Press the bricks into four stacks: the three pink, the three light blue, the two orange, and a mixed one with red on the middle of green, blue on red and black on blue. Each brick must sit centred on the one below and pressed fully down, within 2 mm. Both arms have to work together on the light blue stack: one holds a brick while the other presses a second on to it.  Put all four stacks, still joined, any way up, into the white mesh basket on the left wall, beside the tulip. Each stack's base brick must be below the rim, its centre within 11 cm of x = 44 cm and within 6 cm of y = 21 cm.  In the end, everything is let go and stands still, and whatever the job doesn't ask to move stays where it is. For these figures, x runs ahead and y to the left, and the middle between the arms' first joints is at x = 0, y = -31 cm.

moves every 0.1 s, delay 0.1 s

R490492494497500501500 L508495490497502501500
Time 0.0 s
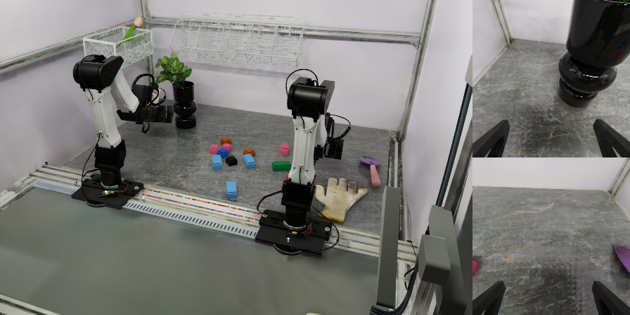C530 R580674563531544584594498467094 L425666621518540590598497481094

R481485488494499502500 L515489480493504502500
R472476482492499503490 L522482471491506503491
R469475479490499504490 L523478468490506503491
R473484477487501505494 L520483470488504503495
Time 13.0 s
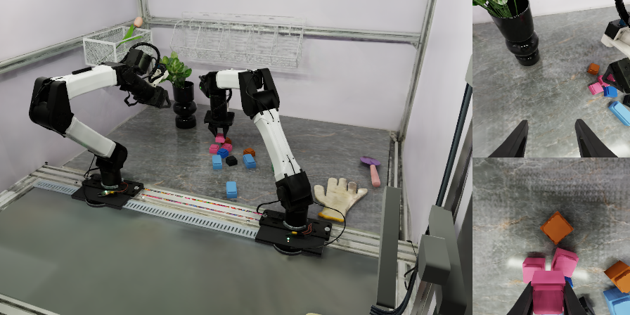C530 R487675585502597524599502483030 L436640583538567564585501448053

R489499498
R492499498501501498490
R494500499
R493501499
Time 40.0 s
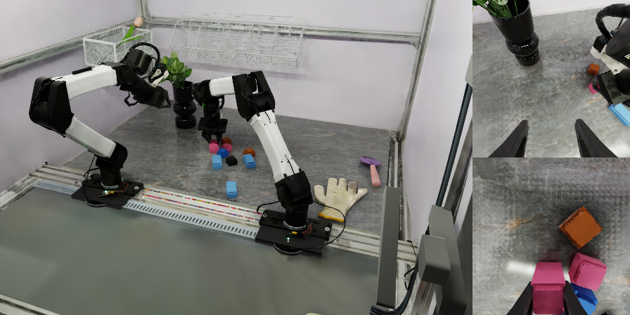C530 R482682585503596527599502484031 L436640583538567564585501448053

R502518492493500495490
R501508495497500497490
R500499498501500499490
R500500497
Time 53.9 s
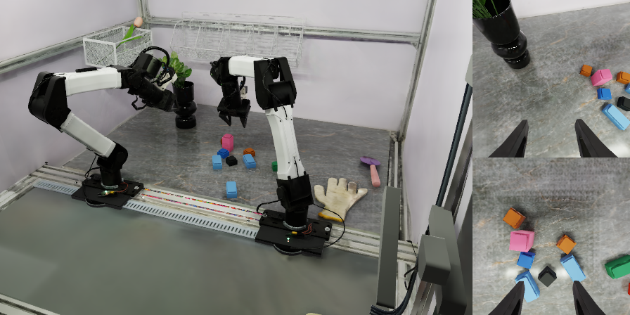C530 R504658572513595530595497469053 L445644582540566563584501446053

R510498483502485503500 L525506510506493496500
R509497483502485503500 L525504511507492495500
R508496480502483503500 L529503511507493494500
R515499470501482503500 L538509510507493495500
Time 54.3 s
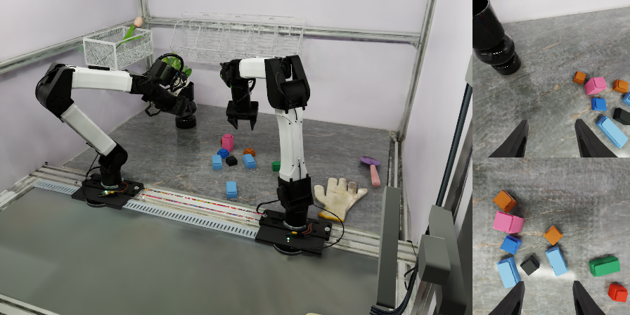C530 R510657564509594532599496483053 L455647584540563566585501448053

R511496476501485503500 L531509507505495496500
R510495478502484504500 L530507508506494495500
R510498476501483504500 L532504509507493493500
R515502468499481503500 L539507509508494494500
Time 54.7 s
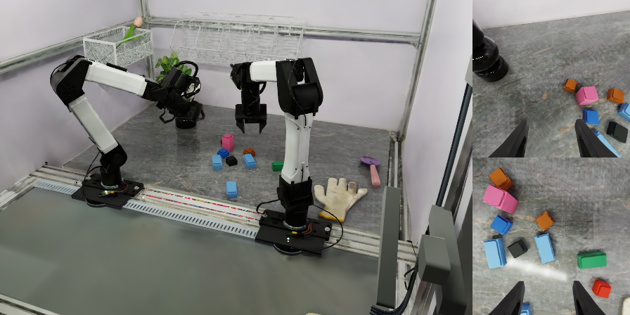C530 R516656556504594534600496497053 L467652584540560569586502449053

R510499475500484503500 L532504507506495494500
R507498477500484503500 L533499509507494493500
R507501477500484503500 L538493511508494491500
R510504473499484503500 L544495510509494491500
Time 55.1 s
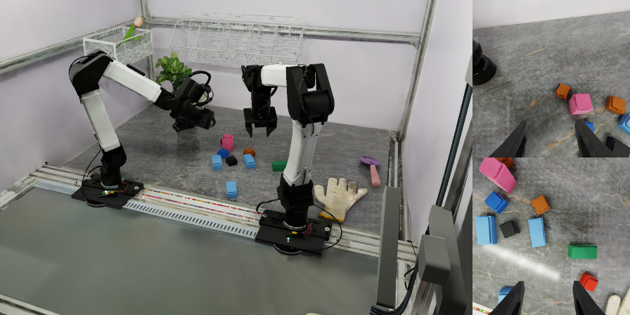C530 R522656547499594534599497511053 L477658585539557572587503451053

R507503479499488503500 L533497507507496493500
R502504484499489503500 L525500507506495494500
R500509487498490503500 L520500507506495494500
R500513486498491503500 L521504507505496495500
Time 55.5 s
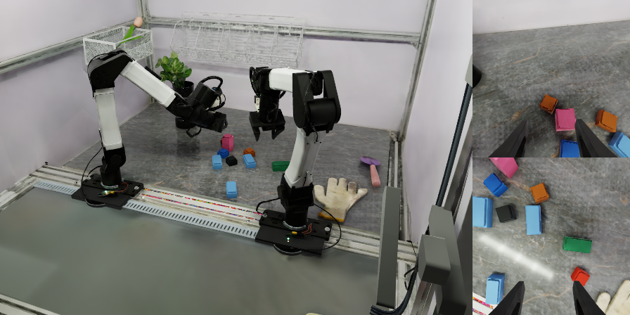C530 R526656542496594534598496520053 L487661586539552575588502453053

R500510488499493503500 L519506504504497496500
R497505493501494503500 L514501504503497496500
R495502497501496504500 L510499503503497496500
R495502499501497504500 L507500502503498496500
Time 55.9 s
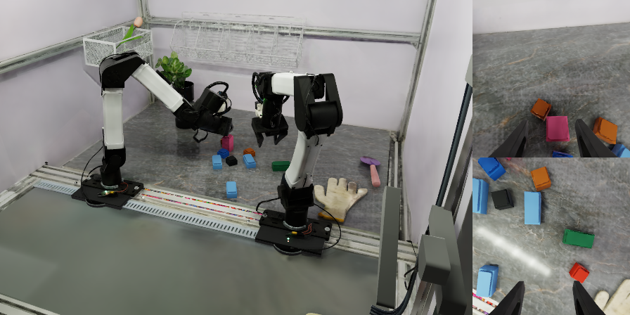C530 R528659539496595532597496525053 L491664587539550577589501454053

R495502499500498504500 L506504502502498497500
R495502499500498504500 L504508501
R495502499500498504500 L503511500
R496502499500499503500 L502512500
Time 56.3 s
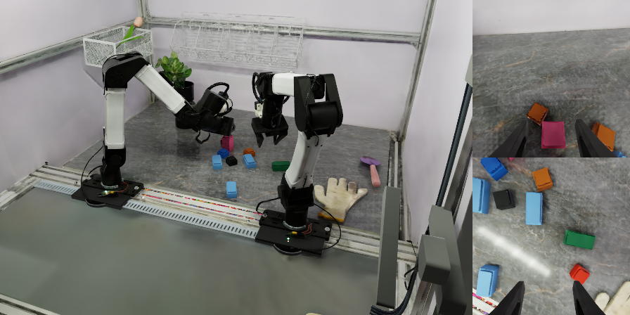C530 R527659539494594532596497526053 L493665588540548578589499455053

R497501499 L500511499
R498500500 L499509498
L498507498
L497507498
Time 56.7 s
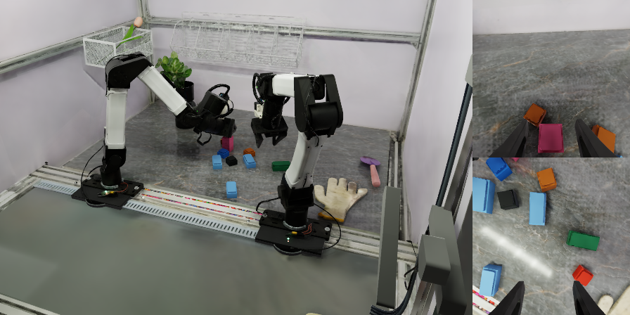C530 R526659538492594532596499527053 L494666588541547578589498455053

L497508498
L497508498
L497508498
L498505499
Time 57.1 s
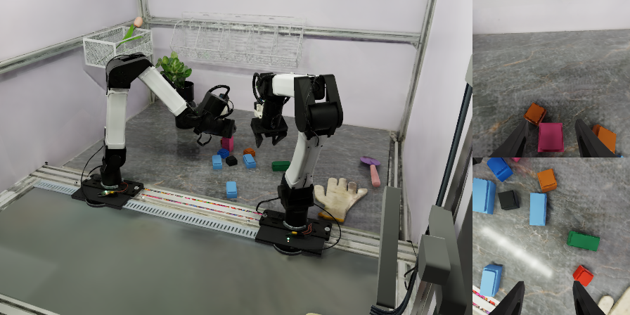C530 R526659538492594532596499527053 L494667588540547579589499455053

L499502500
hold
hold
hold
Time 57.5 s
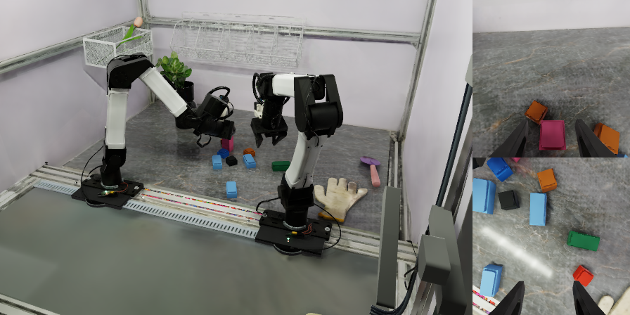C530 R526659538492594532596499527053 L493668588539547579590500456053

L501508501
L502515503501500500500
L502521502
L501521502
L501510502
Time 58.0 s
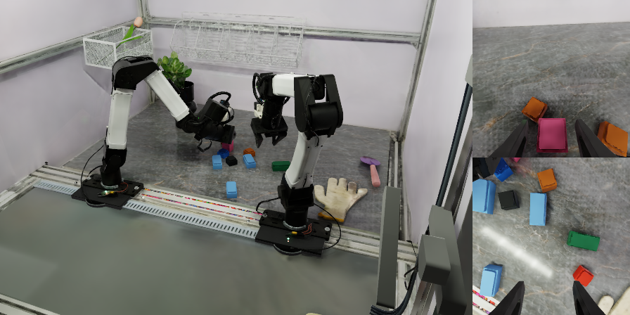C530 R526659538492594532596499527053 L493674588538548579590500456053

L502500503502500498500
L502495503502500498500
L501496502
L500498501
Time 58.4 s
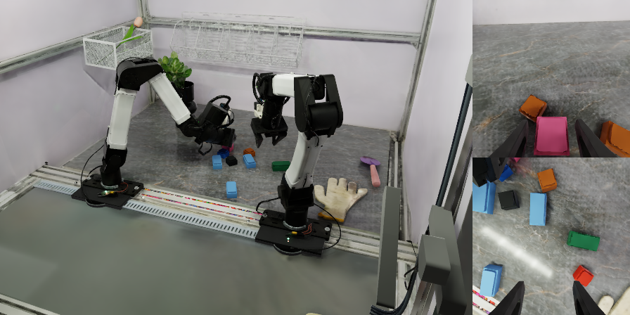C530 R526659538492594532596499527053 L494675588539547579590499456053

hold
hold
hold
hold
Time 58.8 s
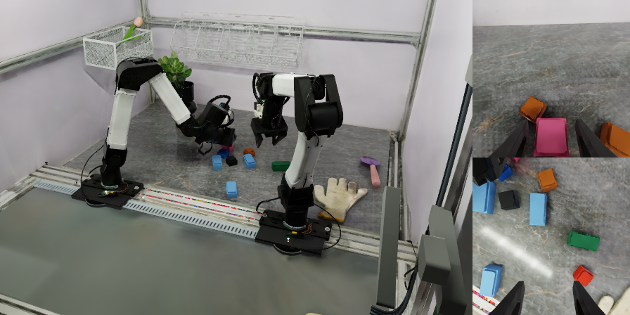C530 R526659538492594532596499527053 L494675588539546580590499456053

hold
L499500500500501500462
L499500500500500500462
L500500500500500500479
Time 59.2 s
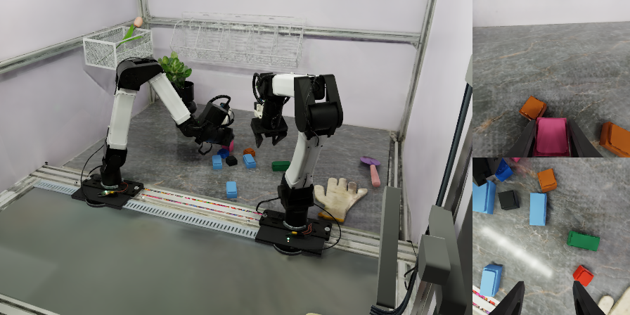C530 R526659538492594532596499527053 L494675588539546580590500456033

L501500500500501500485
L500499500500500500485
L501500500500500500485
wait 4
L500486500
L500472500
R496503506 L498458501
R493507512498500500500 L497445503
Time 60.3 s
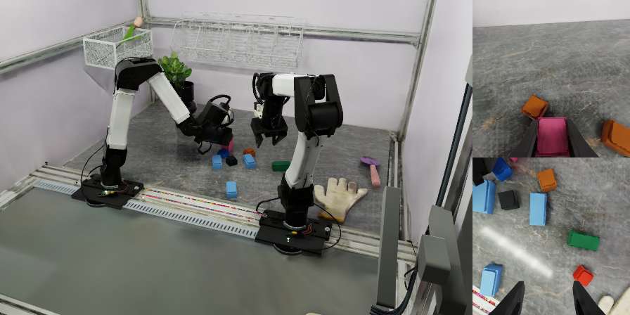C530 R526659538492594532596499527053 L493674588538547579590502456031

R490509517 L496442503
R485509525498501500500 L487450504500499499490
R481505533501501500500 L477458506
R479503538502502500500 L471461508499498502490
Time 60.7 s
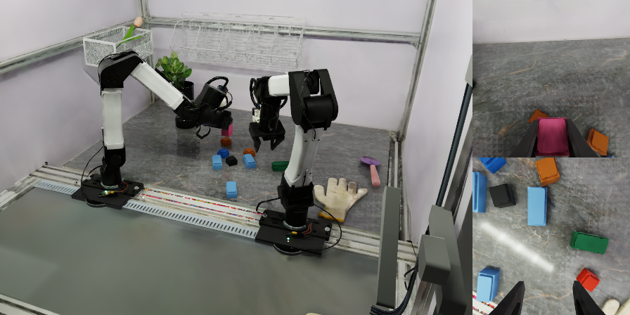C530 R524665541493597525596500526053 L492657589540545580590499456031

R485501530503501500500 L479470505
R487502529502502500500 L479470504499500501490
R487504529 L477469505499500501490
R483507534501502500500 L471463507499499500490
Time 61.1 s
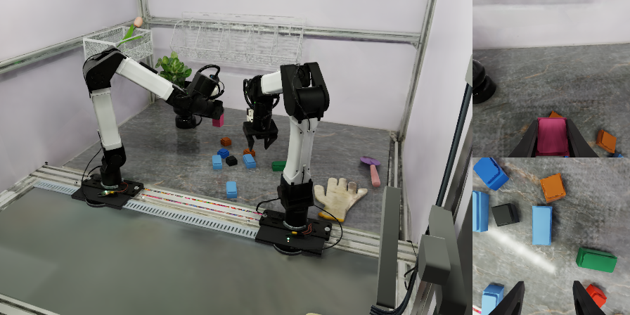C530 R520668548494597523597500525053 L484649591536546581591501459031

R486506527 L478465505
R488507523 L479465504500500499490
R491508519502501499500 L477467504
R490512520 L471465506499500500490
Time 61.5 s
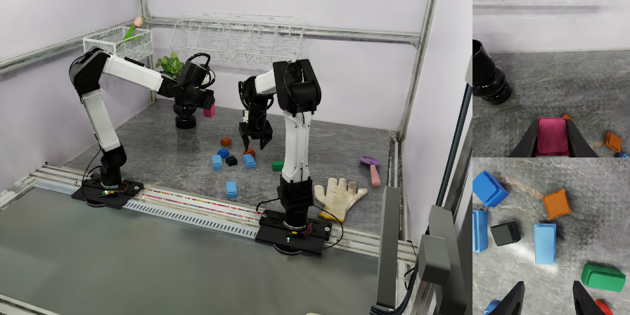C530 R517672554494598521597501523053 L476641594534546582592501462031

R491510518 L477468505
R494509514503500500500 L478466503500500499490
R495507512504500500500 L477467503
R496510511503500500500 L471464505499500500490
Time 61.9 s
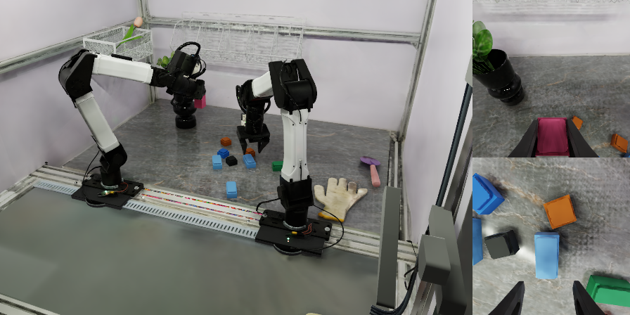C530 R515676557495598521597500523053 L467633596531547583593501464031

R497512507 L477467503
R498511504 L477466502500501499490
R498507503 L477468501500501500490
R498504504 L470464504
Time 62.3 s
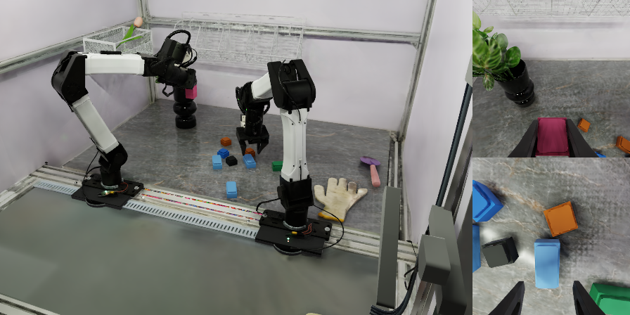C530 R515678558494597522597501523053 L458624600528547583595501467031

R498503503 L477468501
R499503502 L477466500500501499490
R499504502 L477467500
R499503502 L471463503500500499490
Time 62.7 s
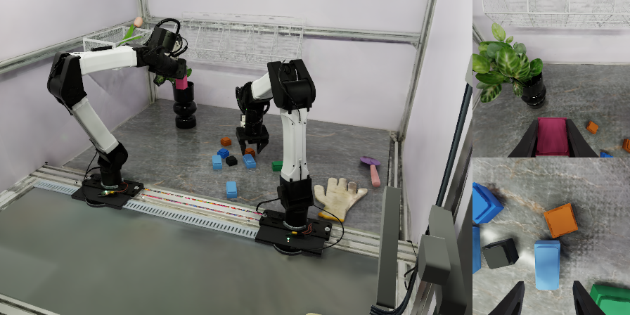C530 R515678559494597522597501523053 L451616602526547584595502470031

R499502502 L477470500
L478470498
L477468498500502500490
L471462502
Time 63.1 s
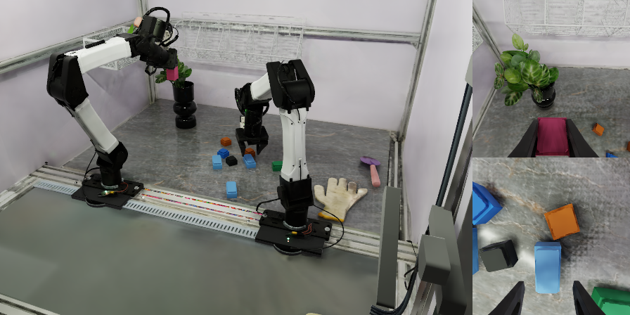C530 R515679559495597522597500523053 L441608605523548585596502473031

L480468499
L482474500499503500490
L481477500498503500490
L475470503498502500490
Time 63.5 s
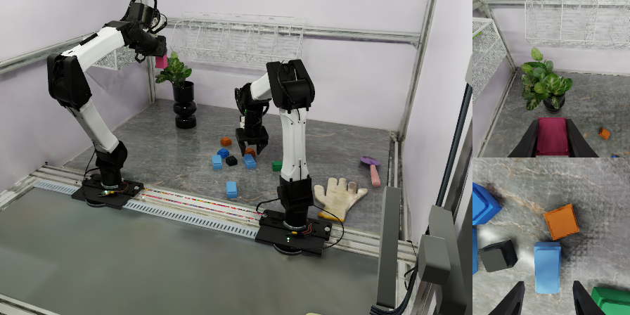C530 R515679559495597522597500523053 L433598607521547586597501476031

L480474500
L483474499500503500490
L482476499499503500490
L476470503
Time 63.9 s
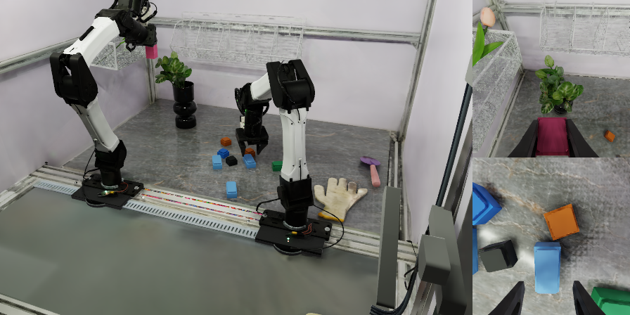C530 R515679559495597522597500523053 L425590609518547586598502479031

L482475500
L485475498499503499490
L486478497498504500490
L484476500499503499490
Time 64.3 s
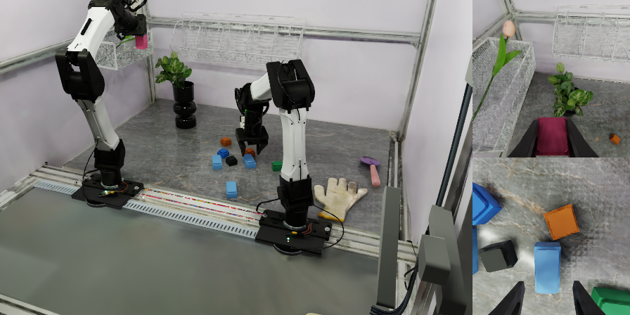C530 R515679559495597522597500523053 L416582612516547587598502481031

L485480499
L491485496499504499490
L495487496499504499490
L497488496499504499490
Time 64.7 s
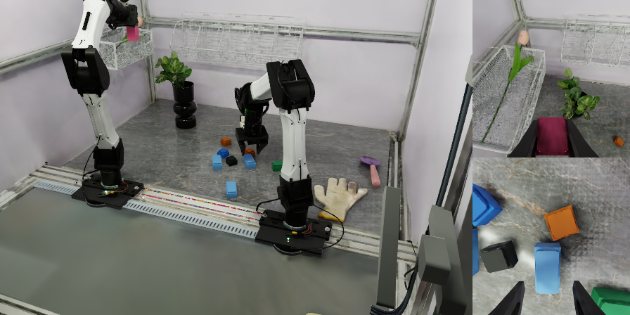C530 R515679559495597523597500523053 L409576614514547587599502483031

L498489496500503499490
L497491496500503499490
L498491496500503499490
L498490497501503499490
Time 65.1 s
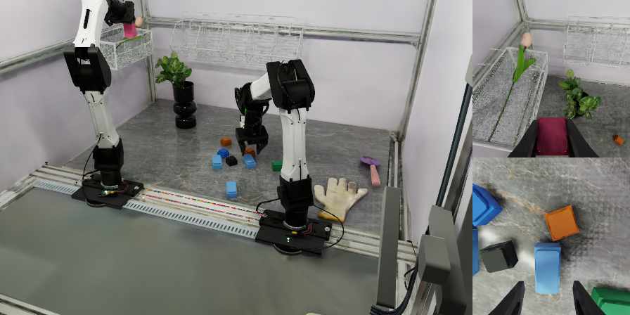C530 R514679559495597523597500523053 L407574614514548586599502483031

L498489497501503499490
L500492496501503499490
L502493496501503499490
L504495496501503499490
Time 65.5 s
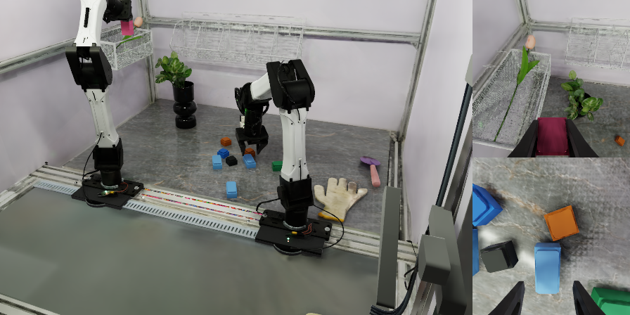C530 R514679559495597523597500523053 L405572615514548586599502483031

L504495496501503499490
L503494496501503499490
L503494496502503499490
L503494497
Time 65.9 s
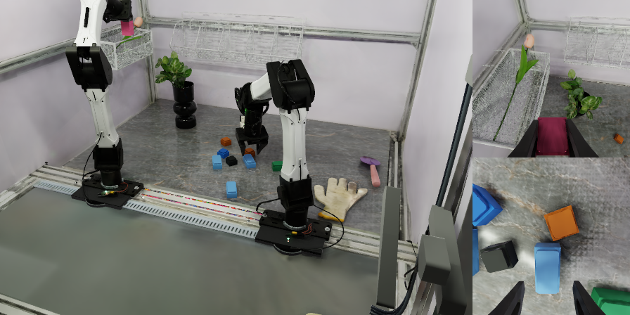C530 R514679559495597523597500523053 L405572615515549586598502482031

L502497498
L502497498
L501497498
L500497498
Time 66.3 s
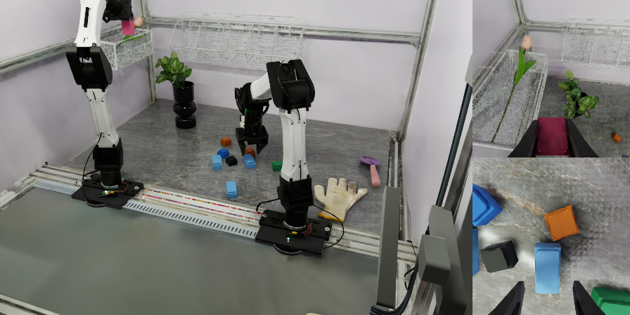C530 R514679559495597523597500523053 L406572614517548586598501480031

L500497498
L500497499
L500498499
L500498499
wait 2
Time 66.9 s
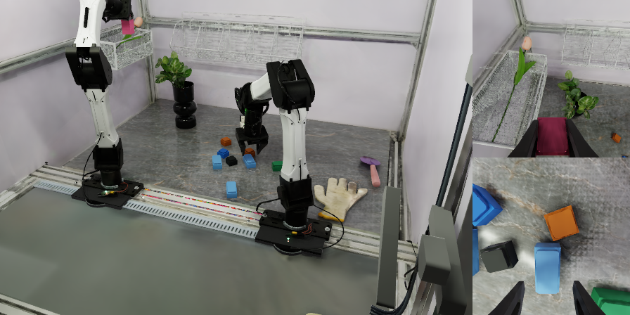C530 R514679559495597523597500523053 L406571614517548586598501480031

L499501502
L499501502
L499501502
hold
hold
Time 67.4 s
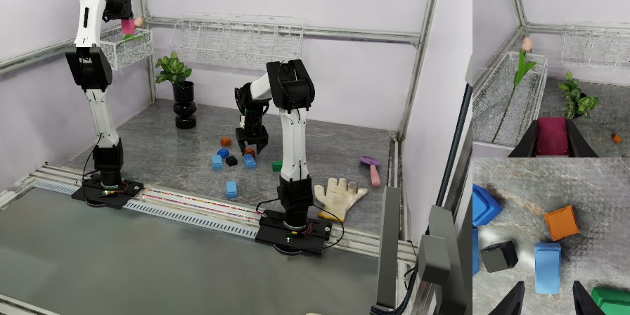C530 R514679559495597523597500523053 L406571614517547587598501480031

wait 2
R500509502 L495501511502502500490
R499518504 L491500521504504499490
R499525504 L488499533507507498490
R499528503 L488498542510510498490
R500521500 L490498547511512497490
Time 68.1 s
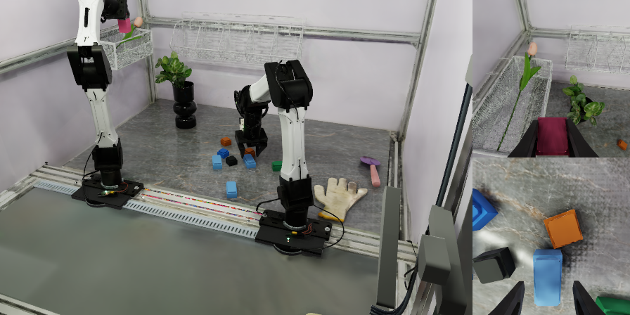C530 R514683560495597522597500523053 L401571619518543588598501480031

R500512500 L491497549512513497490
R500506501 L495493540511512498490
R501504499 L495492538512512498490
R501505498 L493492538512513497490
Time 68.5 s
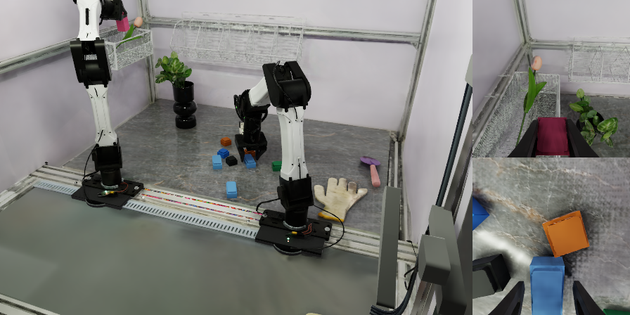C530 R514686561495597523597499523053 L396572633526535590596500472031

R502505497 L493492535512512497490
R501504497 L496506532506511499490
R501503498 L501517527501512502490
L504516518500510502490
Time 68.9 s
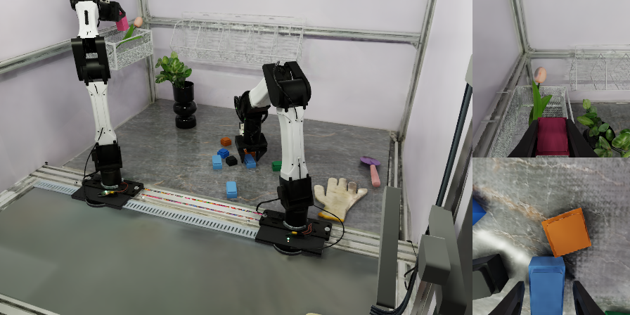C530 R514687560495597523597499523053 L392575644535529589593499464031

L504524512497508504490
L504533507494507504490
L504529505494505503490
R501500500500500500461 L504535505493504503490
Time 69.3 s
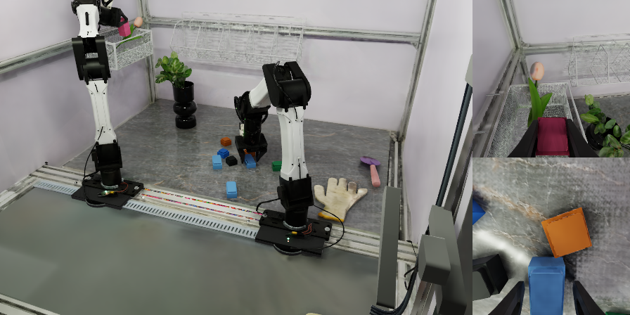C530 R514687560495597523597499523053 L393581648539532586591502458031

R501500500500500500461 L505539505493503502490
R500500500501500500479 L505541504493503502490
R500500500501500500484 L505533502495502502490
R500500499500500500484 L504516499500501503490
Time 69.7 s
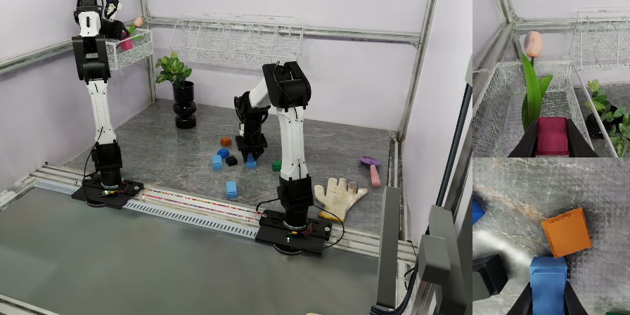C530 R514687560495597523597499523031 L392595650541541582590498456031

R501499499500500500484 L504508499502501503490
R500488499 L505499497503501503490
R499476499 L505494497503501502490
R489466498500502500490 L505495497
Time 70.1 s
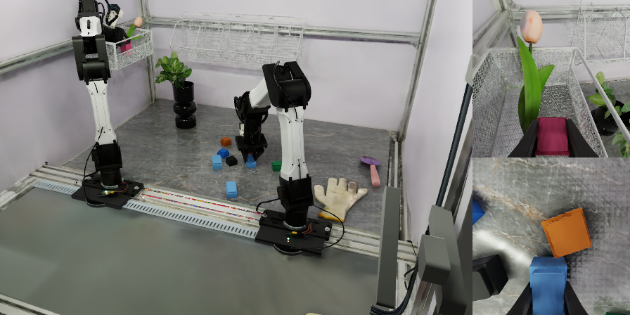C530 R514687560495597522597499523031 L392600650540542581590499456031

R478456500501503501490 L505495497
R476459502502503501490 L505496497
R470470499502505500490 L505496496
R468481496500507499490 L505496496
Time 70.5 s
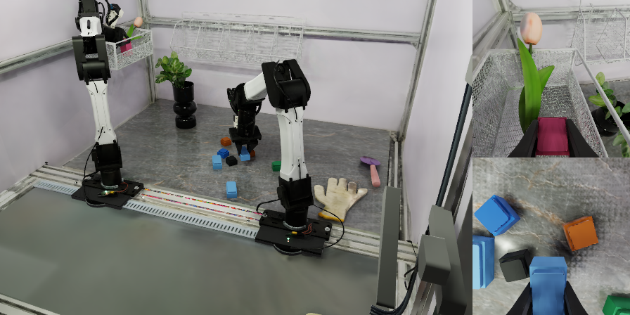C530 R508679561494597523597501523031 L392600650540541582590500456031

R468487496500507499490 L503496497
R467492499500508499490 L501498498
R473497500499509498490
R476498500499508498490
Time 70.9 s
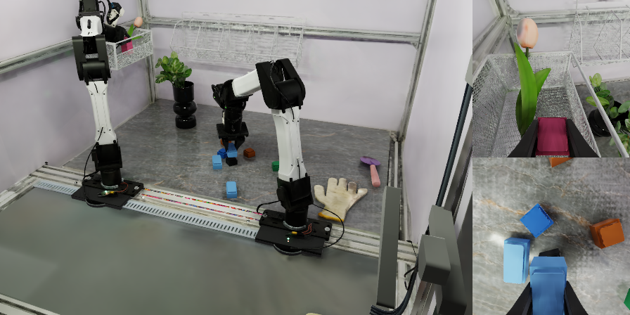C530 R496676559494597523598502519031 L393598649540541582589501455031

R485497501500506498490
R488497501501506498490
R489498502501505498490
R487498503501504498490
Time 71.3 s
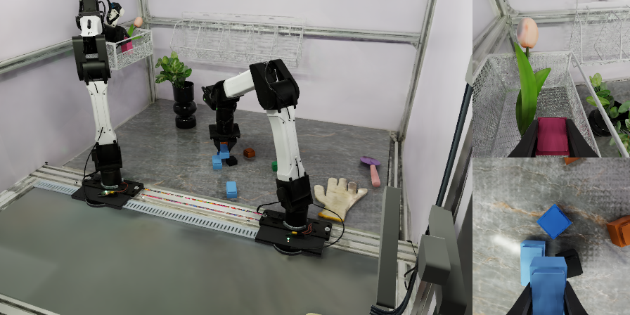C530 R491676558495597523599501515031 L393599649540541582589501455031

R488498502501503498490
R491498502501503498490
R493499502501503498490
R493501503501503498490
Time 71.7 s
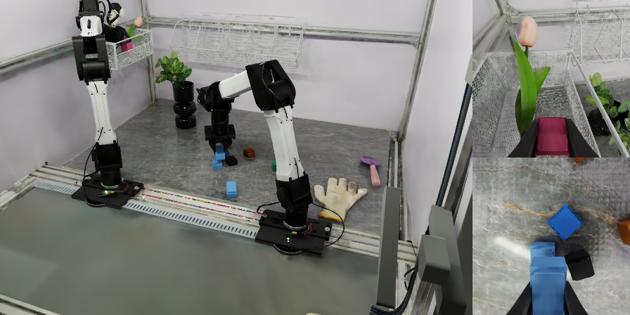C530 R487677558496597523599501513031 L393599649540541582589501455031

R493502503501502498490
R493501503
R495498504
R496496505
